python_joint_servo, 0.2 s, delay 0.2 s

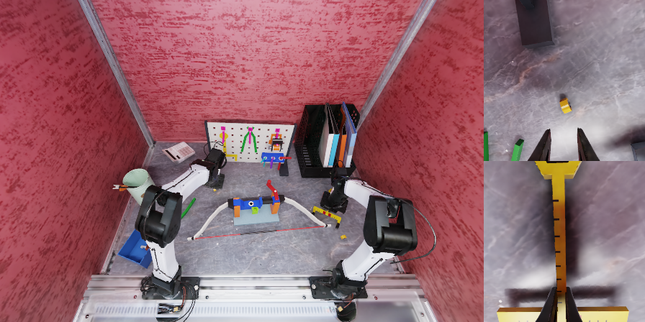R joints -7 99 59 -44 2 22, 306 -353 22, 8 -6 -99, -48 -88 2, 8. L joints -20 108 80 -43 -9 -9, 408 181 81, 37 3 -93, -16 -98 -10, 28. Camera -111 64 879, 63 -2 -77, -1 -100 2
right.servo_j([-0.119, 1.732, 1.023, -0.774, 0.042, 0.377])
right.gripper.move(0.008)
left.servo_j([-0.355, 1.881, 1.394, -0.743, -0.153, -0.152])
left.gripper.move(0.028)

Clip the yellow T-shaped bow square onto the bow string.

right.servo_j([-0.077, 1.705, 0.984, -0.710, 0.060, 0.449])
right.gripper.move(0.000)
left.servo_j([-0.279, 1.935, 1.505, -0.867, 0.022, 0.262])
left.gripper.move(0.035)
